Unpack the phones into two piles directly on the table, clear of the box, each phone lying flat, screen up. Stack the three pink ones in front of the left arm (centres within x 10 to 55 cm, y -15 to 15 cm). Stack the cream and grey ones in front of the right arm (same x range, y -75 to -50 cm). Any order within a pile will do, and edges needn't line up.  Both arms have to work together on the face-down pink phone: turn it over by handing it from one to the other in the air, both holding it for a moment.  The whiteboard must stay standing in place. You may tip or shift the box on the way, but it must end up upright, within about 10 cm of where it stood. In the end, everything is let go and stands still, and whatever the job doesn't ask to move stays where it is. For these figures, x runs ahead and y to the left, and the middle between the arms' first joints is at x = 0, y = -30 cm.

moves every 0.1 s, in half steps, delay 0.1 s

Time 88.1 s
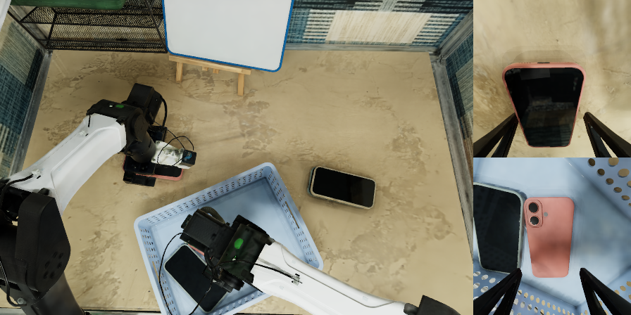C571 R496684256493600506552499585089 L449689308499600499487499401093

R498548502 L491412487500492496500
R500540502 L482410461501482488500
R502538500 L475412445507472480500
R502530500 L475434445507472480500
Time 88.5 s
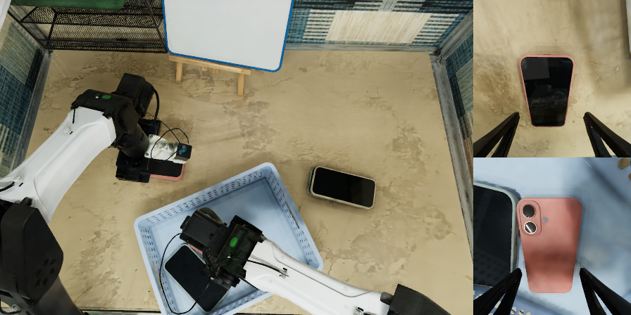C571 R495689257492600506551499586089 L448682308501600498489498401093

R504524500 L476448437505468478500
R506518500 L478460437506466474500
R508516498 L485468449505472478500
R510516497 L483458453508470475500
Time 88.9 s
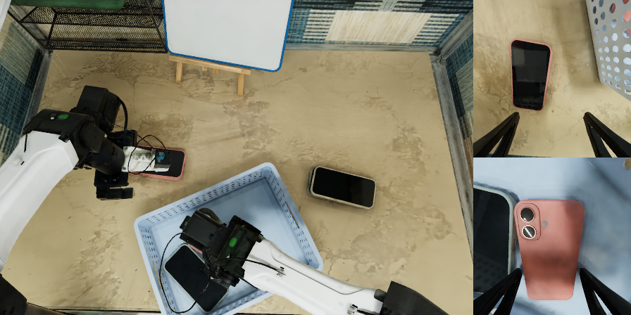C571 R494691257491599507551499586089 L442674297511599500504500400093

R510516495 L485454455512466473500
R508512498 L487466457509472477500
R506508500 L485460451508470475500
R506508500 L485458451510468471500
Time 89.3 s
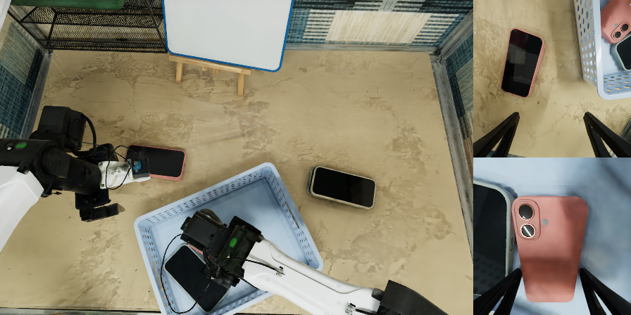C571 R495692257492599507551498586089 L437668287522597506522501402093

R506506500 L487468455506472476500
R506506500 L485462451508470475500
R506506500 L485462445508470471500
R506508500 L487470451504474476500
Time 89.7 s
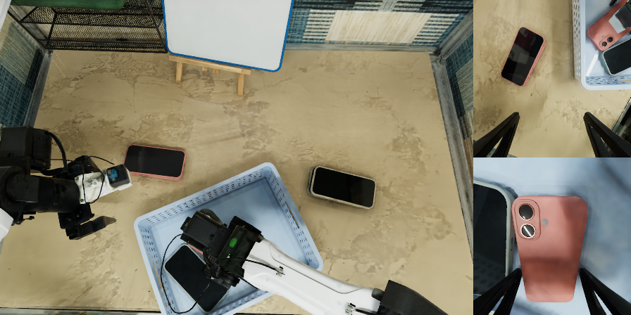C571 R495692257492599507550498586089 L432664280532594514537502407093

R506506500498500498475 L485464447506472476500
R504506498498500498475 L486464441506472472500
R504506498498500498487 L491470446504476476500
R504492498498502498491 L502478462501488482500
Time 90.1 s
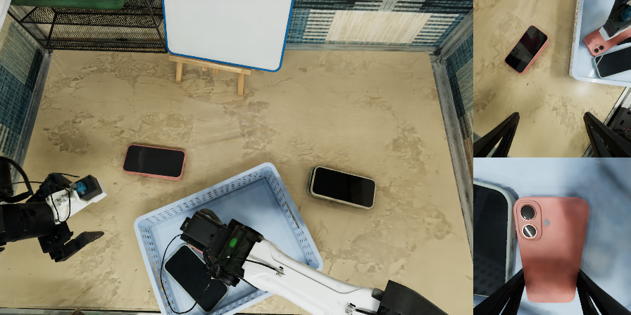C571 R494692257492599507550498587074 L427659272538589524553500415093

R504480498498502498491 L515488483501500488500
R504456498498502498491 L515496491500504492500
R504438498 L512496495
R502432500 L510498495
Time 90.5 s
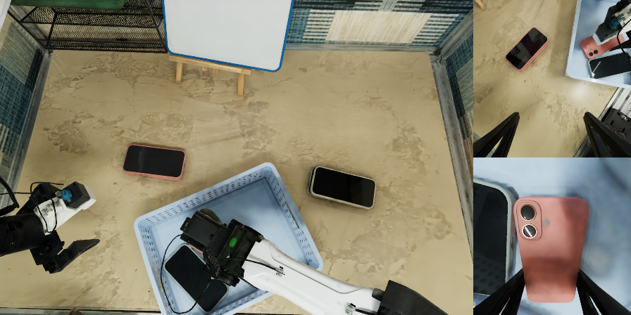C571 R495692256493600506550498587074 L427657269542587526556498417093

R494424504 L508498498
R487420509504502508490 L508498498
R485418509507502510490 L506498498
R483420511507502512490
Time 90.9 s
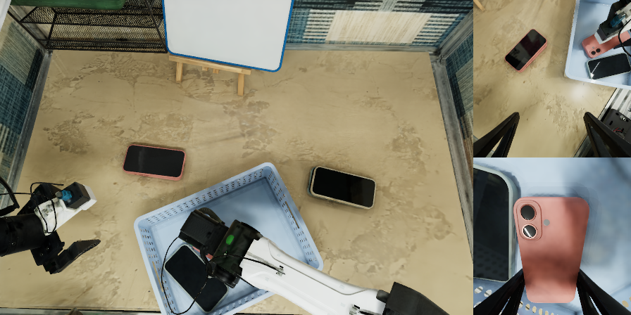C571 R497689255498600503550498587074 L427657269543587526555497417093

R483420511507502514490
R483422511507502514490
R483422511509502513490
R483422511509502515490
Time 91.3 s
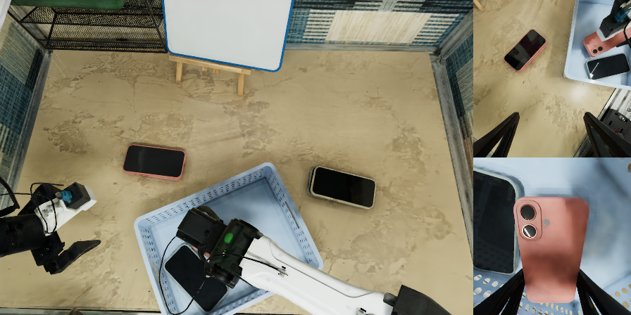C571 R497685255499600502549498587074 L427657269543586525555497417093

R483426511509502515490
R483430511509502515490
R481436511509502515490
R481440513509502515490
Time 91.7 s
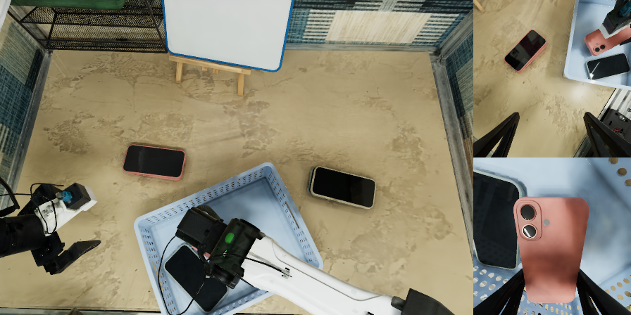C571 R498683255499600502549498587074 L428657269543586526555497417093

R481440513509502515490
R481440513509502515490
R481446511509502513490
R488464507505502510490
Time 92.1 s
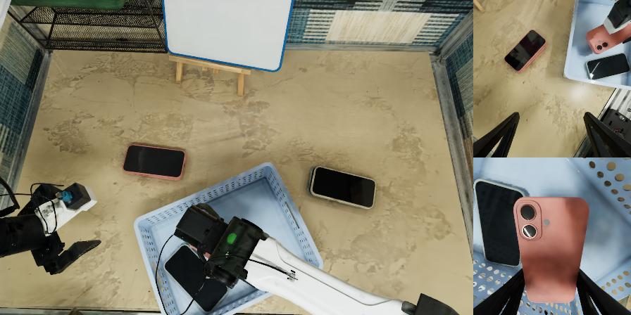C571 R496679256495600505550498587074 L428657269543586526555497417093

R496488502
R502506498
R502508498
R500508500
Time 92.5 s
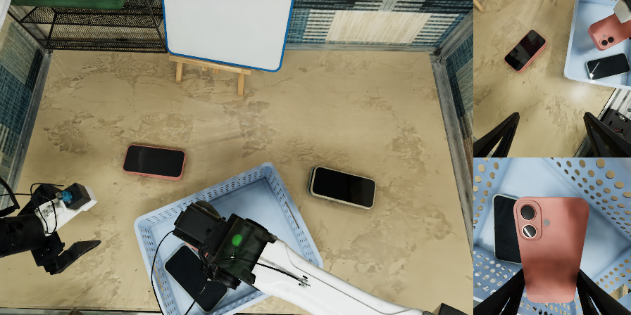C571 R495675257492599506550498587074 L428657269543586526555497417093

R500508500
R500508498
R500508498
R500508500
R500508500
R500508498
R500508498
R502506498
R502506500
hold
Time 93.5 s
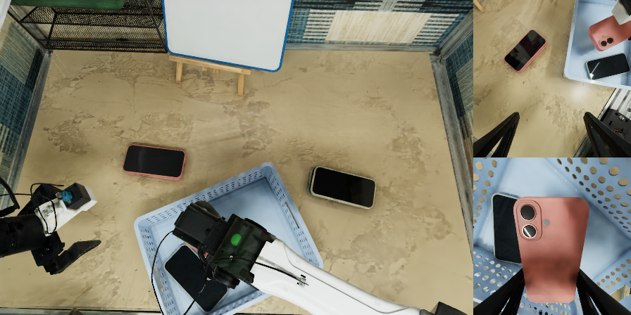C571 R495675257493600506550499586074 L428657269543586526555497417093

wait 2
R502486502507496512490
R504468506512490525490
R504448508518486539490 L514496499502504494500
R495418516525482553490 L528490500505508486500
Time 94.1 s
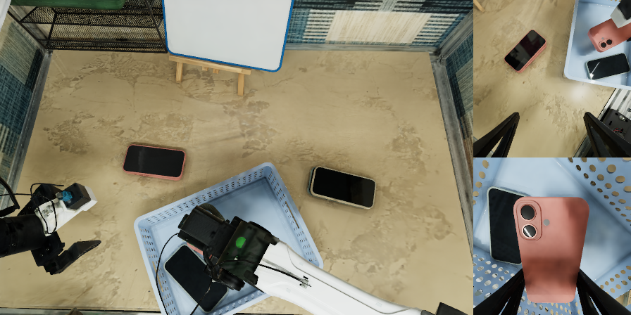C571 R497677256491599506549500587074 L428657269543586526555497417093

R484408525530480560490 L554482499508514473500
R478412525530478560490 L574476497510518463500
R477424523528478558490 L586470497513522455500
R479428521528478558490 L588466499515522453500
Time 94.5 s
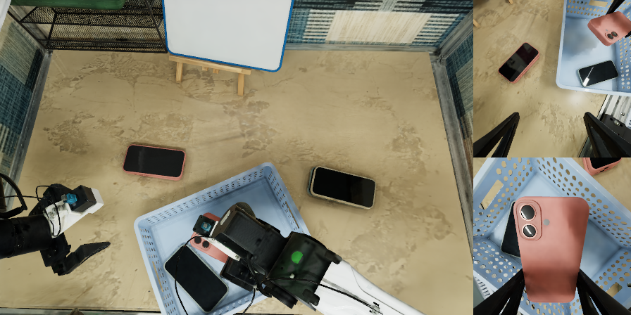C571 R499668257467594514543502590074 L435655268554580524549493413093

R477428521528478560490 L588464501515522451500
R477424521528476564490 L588460505517522451500
R473422524528476566490 L587458507517520449500
R473420522528476568490 L585458507517520449500
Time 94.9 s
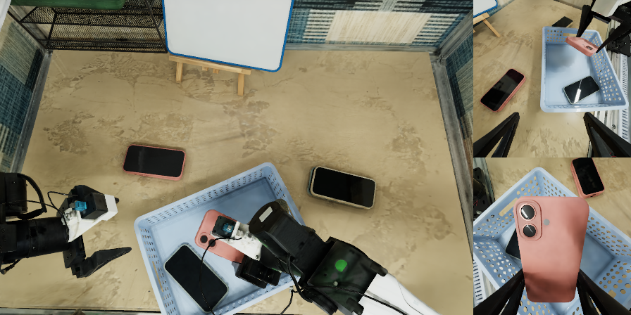C571 R501663259447583517537505593074 L449652266573565519535488407093

R473420520528474570490 L585456509517520447500
R473418518528474570490 L583454509517520447500
R475416518529472572490 L583452511517518447500
R477414517531472572490 L581448511519518447500
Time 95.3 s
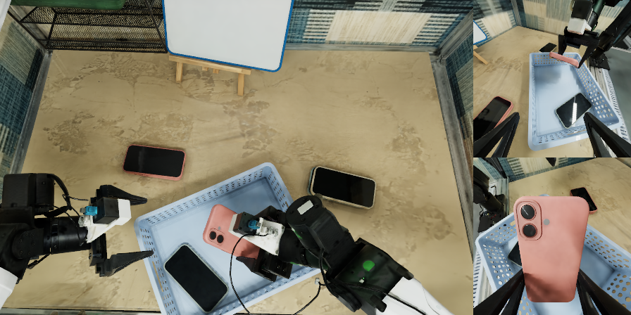C571 R502661261427566517530509595074 L462649265588546512521486403093

R479412515533472574490 L581444513519518447500
R483410511535472574490 L579440517521520447500
R485410509535472574490 L581436519521520447500
R487414509532472570490 L577432521523518448500
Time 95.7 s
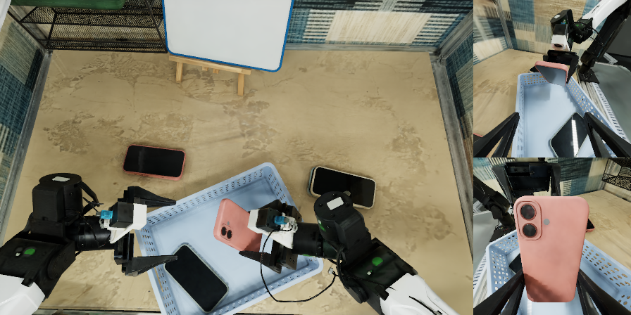C571 R502657264411542515521511597074 L474646263597524504508486401093

R488420505530476556490 L561438520521514459500
R490420501529480546490 L561442514520512465500
R494422498529484540490 L557446508520508471500
R498434498526486534490 L549448509521504477500
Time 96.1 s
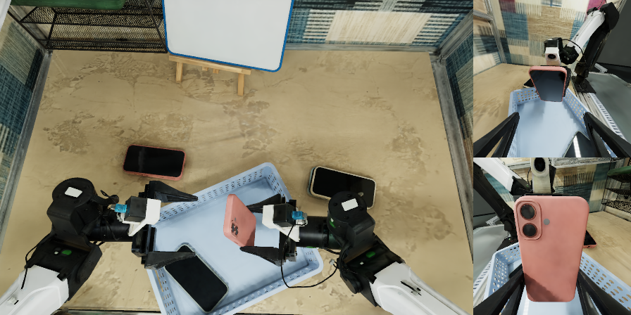C571 R502653266403521510512511599074 L484643264600508496497487401093

R500448498522488529490 L535452516521496483500
R500452498519490523490 L527462518517494485500
R502454498519492521490 L523472519513492489500
R502460498519494519490 L521478521509492491500
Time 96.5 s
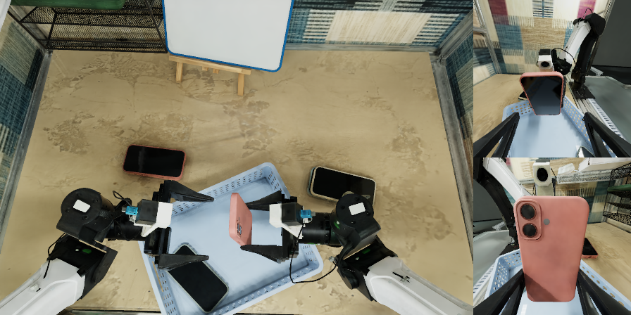C571 R501649266401510506507508599074 L490639263600502492492492401093

R504466498517496517490 L519478519509492491500
R504470498515496515490 L519480521509492491500
R504468500515498515490 L519480521509492491500
R504468500515498513490 L513480521509492491500
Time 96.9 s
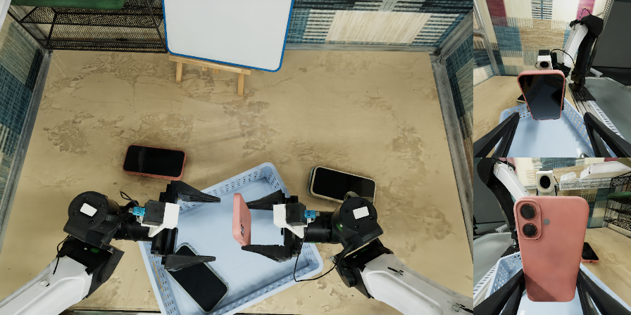C571 R502648266400505504505507600074 L493639262600500491491492401093

R502472500515498509490 L507478522512492493500
R502474498512500507490 L505478522510492493500
R502476500512500507490 L503478520510492493500
R502480502510500505490 L503478520510492493500
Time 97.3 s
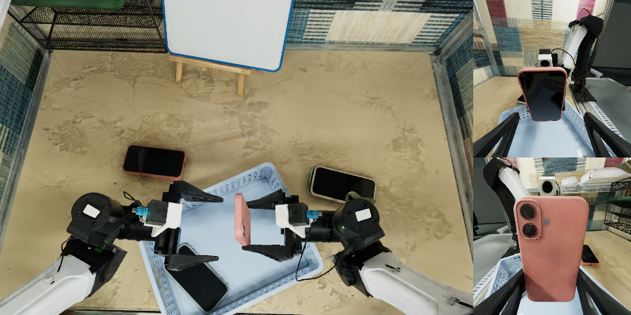C571 R502647266400502504504505600074 L493639263600499492492492401093

R502484500508500505490 L503480520510492495500
R502490500 L503482518508494496500
R500494500 L503488514506496498500
L502494508
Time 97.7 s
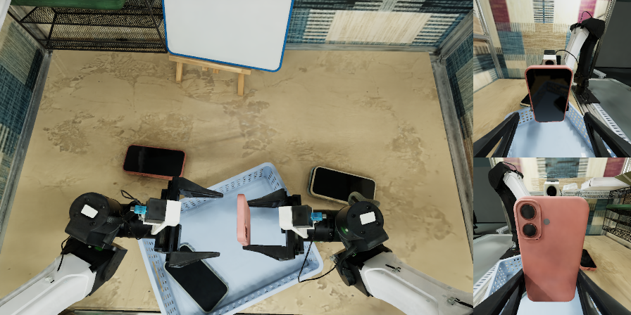C571 R502644266400499503503501600074 L494637264600498494494495400093

hold
hold
hold
hold
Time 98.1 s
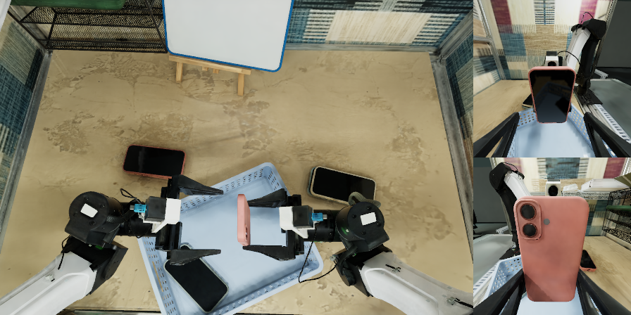C571 R502644266400499503503501600074 L494636265600497495495496400093

hold
L518500497500498500500
L532500496502496500500
L536500498
L532502504502494500500
L527502508500492500500
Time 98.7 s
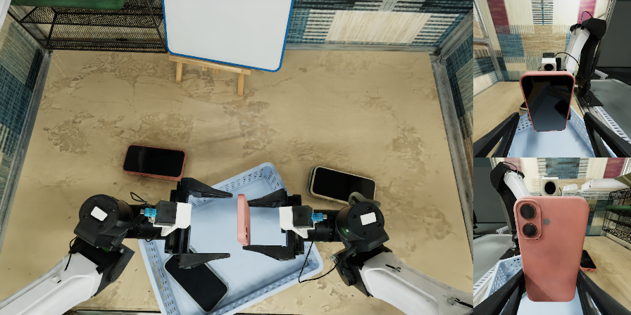C571 R502644266400499503503501600074 L498636264600497494494497400093

L524502506500494500500
L520500507
L514500507
L514500505
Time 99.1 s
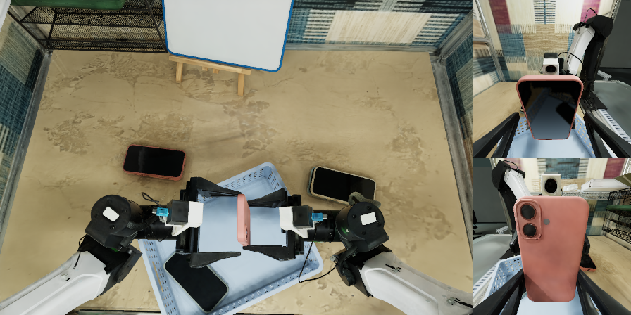C571 R502644266400499503503501600074 L502636264600497496496497400093

L516500501
L516500499
L512502501
L506502502
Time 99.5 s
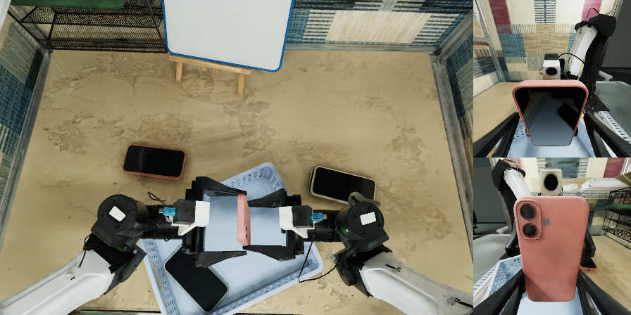C571 R502644266400499503503501600074 L504636265600497497497497400093

L504502502
hold
hold
hold
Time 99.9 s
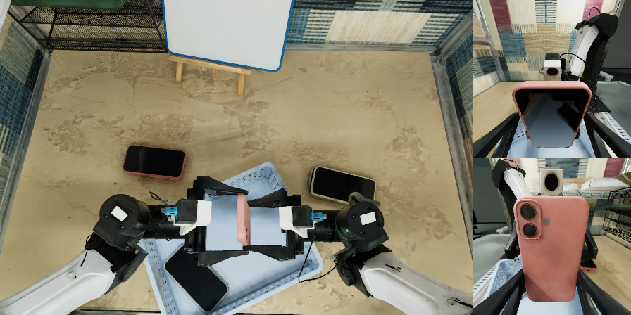C571 R502644266400499503503501600074 L505636265600497498497497400093

L502502500502500500471
L500502500502500500471
L500500500502500500483
L500500500500500500490
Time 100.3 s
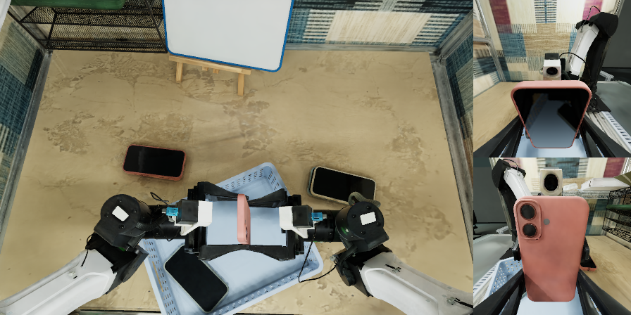C571 R502644266400499503503501600074 L505636265600497497497497400074

L500500500500500500490
L500500500500500500490
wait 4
R500500500500500500521
R502500500500500500521
R528502498500502498515
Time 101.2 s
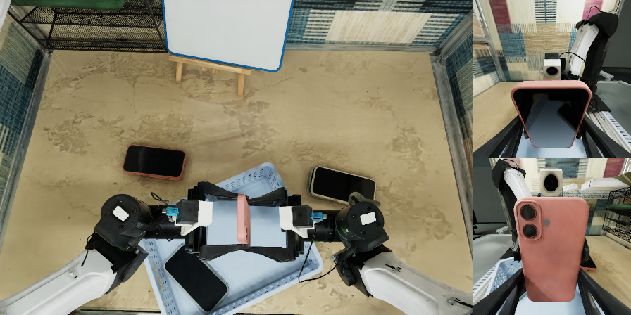C571 R502644266400499503503501600085 L505637265600498497497497400074

R554504499 L498494498
R545516487493506484500 L472494502504500502490
R522526473488508473500 L444496503504500504490
R488536461482510461500 L427506517503502520490
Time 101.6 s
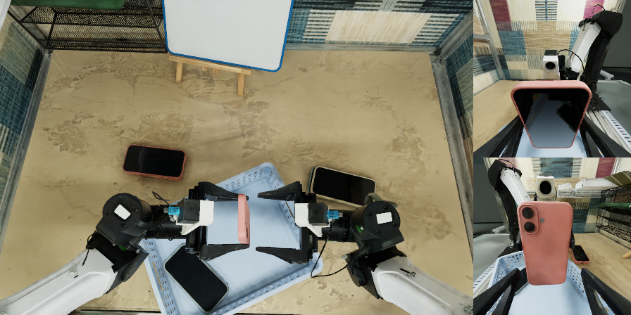C571 R509644267400502508508501600093 L504637266600499498498496400074

R472560464473516454500 L421516523504506534490
R462578474467522446500 L435530522501510548490
R465580484466528444500 L445538519497514554490
R469570488472530444500 L447552511492514559490
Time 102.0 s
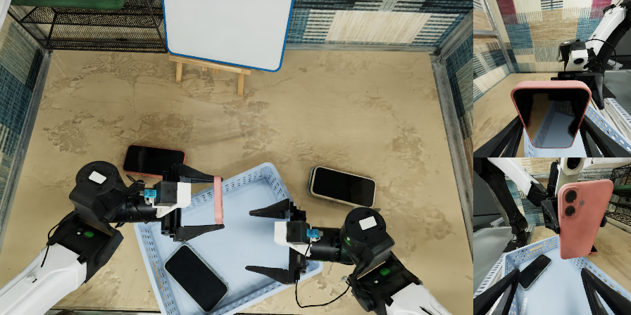C571 R503648259403520510512508599093 L494636274599513502502503400074

R473562488476532443500 L442562504488514561490
R475556490479532445500 L438568506486512563490
R477550491479532445500 L434568504486512563490
R480548493479532447500 L434562500486512561490
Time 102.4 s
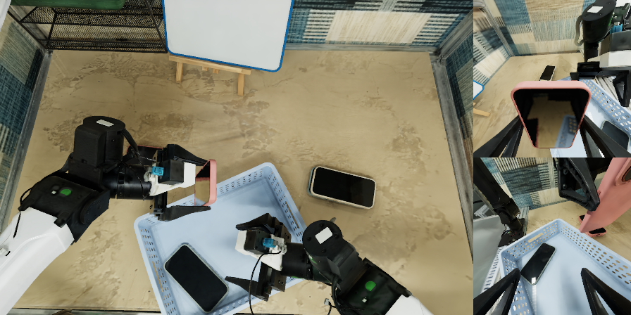C571 R496656254412545516524514596093 L488641282591540501499506400074

R481552491479532445500 L436552500486510559490
R483554489479532445500 L436546502488508559490
R483552485479532447500 L436542504488506557490
R483548485479532447500 L434542508488506557490
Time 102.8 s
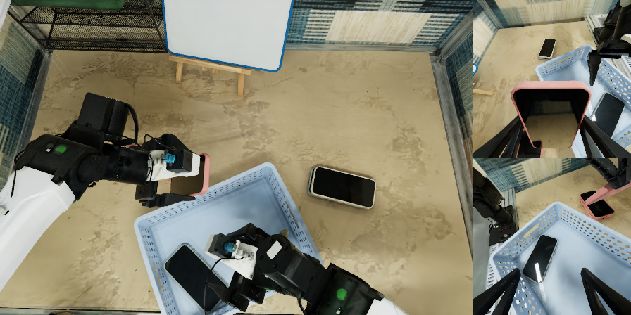C571 R490662251426564519536515592093 L481647287578563499495505400074

R483544483481532447500 L433544512488504557490
R485542481481530447500 L431546514490502559490
R487542479481530449500 L429548514490502559490
R488544475481530447496 L429554514490502559490
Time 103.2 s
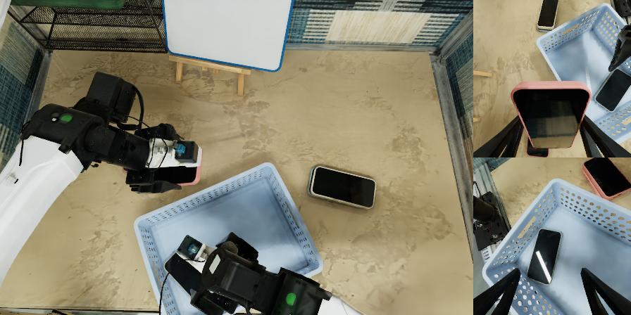C571 R483669248448583518551514585093 L472653294554584499491505401074

R490544473481528447500 L431558516490502557490
R494558472483524451500 L433568516490502557490
R500572472485522455500 L433572516491500555490
R513562479490518465500 L448554505493500543490
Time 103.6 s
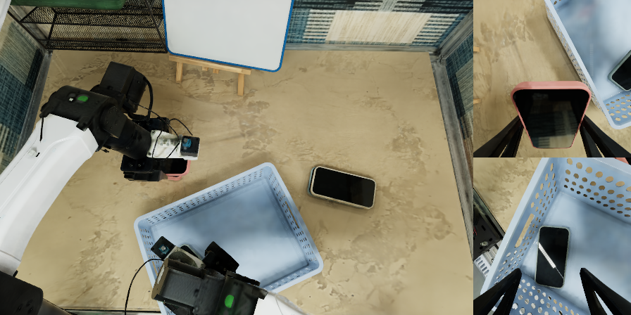C571 R477676244468594514563510577090 L463663302529596500490503401074

R517538485494512474500 L454556503495502540490
R516508495499506486500 L456560509497502540490
R510494499501504492500 L459562511496502536490
R506494500502500494500 L460566506494500532490
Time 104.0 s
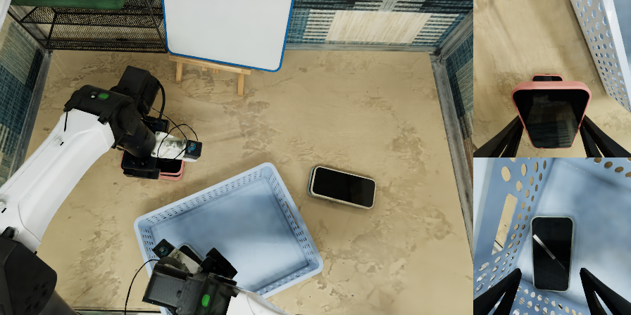C571 R478683242479597512568506573090 L457671305509600501488502401074

R508496500502500494500 L464558502494500528490
R508496500502500494500 L470552494494500524490
R506498500 L475546486491500519490
R504500498 L481544477489500513490
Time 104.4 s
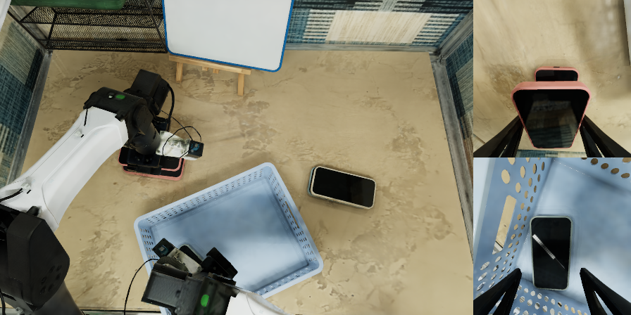C571 R478682242480597512569505573090 L454679310497600505487504401074

R504502498 L484540473487498509490
L486540471486498507490
L488538471486498507490
L488534469484498505490
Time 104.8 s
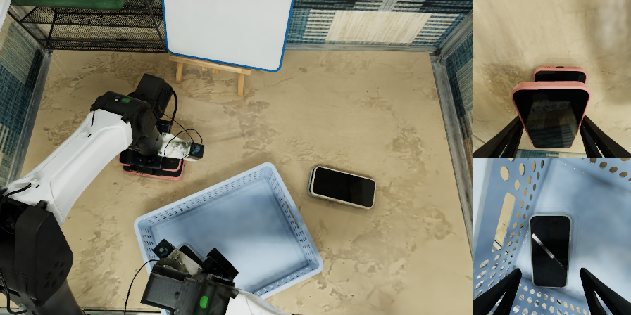C571 R479682242482598513569503573090 L453682311494600506487505401074

L490532469484498505490
L490534467484498505490
L488530465484498505490
L488528463484498505509
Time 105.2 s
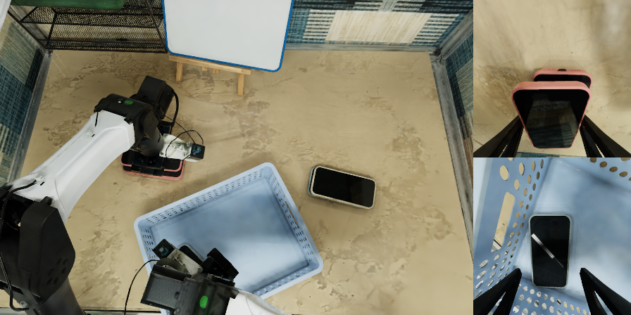C571 R479682242482598513569503573090 L453685311494600506487505401074

L490524465484498505500
L490522465484498505520
L490520465484498505520
L490520465484498505512
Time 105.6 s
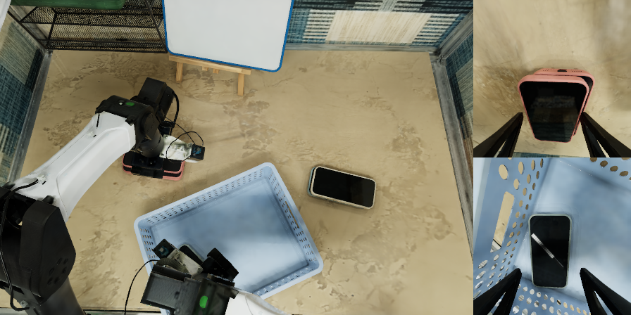C571 R479682242482598513569503573090 L453686312494600507487506401087

L490520463484498503500
L490520463482498503500
L490518465484498503500
L492514472486498503500
